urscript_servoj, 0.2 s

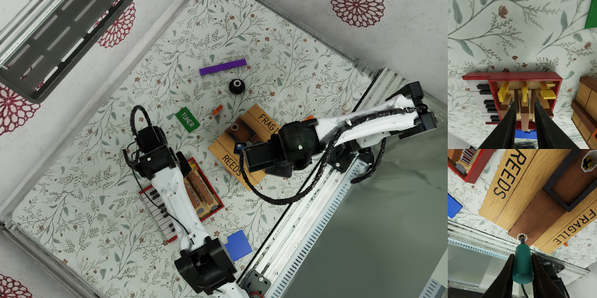R joints 51 95 87 -84 -2 26, 178 -76 173, 0 0 -100, 42 -91 0, 24. L joints -26 130 114 -75 0 -5, 393 114 83, 0 0 -100, -36 -93 0, 27. Camera 219 106 985, 11 -15 -98, -81 -59 0
servoj([0.8875, 1.6591, 1.5234, -1.4693, -0.0266, 0.4514]) # right
rq_move(190) # right
servoj([-0.4506, 2.2655, 1.9822, -1.3044, 0.0049, -0.0904]) # left
rq_move(182) # left

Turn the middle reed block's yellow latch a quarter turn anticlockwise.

servoj([0.8897, 1.6606, 1.5110, -1.4550, -0.0265, 0.4531]) # right
rq_move(221) # right
servoj([-0.4484, 2.2706, 1.9675, -1.2805, 0.0105, -0.0888]) # left
rq_move(179) # left
